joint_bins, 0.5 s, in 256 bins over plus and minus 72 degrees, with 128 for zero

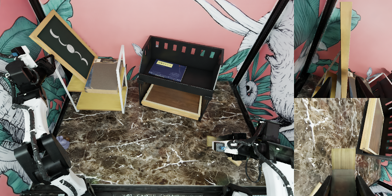R joints -18 47 52 -68 -33 -105, 197 -268 196, 52 41 -75, 83 -4 55, 37. L joints 31 95 88 5 32 -29, 482 489 405, 100 -2 -2, -1 -86 51, 39. Camera -120 52 880, 63 0 -77, 1 -100 0

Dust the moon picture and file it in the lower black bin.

128 128 128 128 128 128 0 123 142 144 124 123 128 75
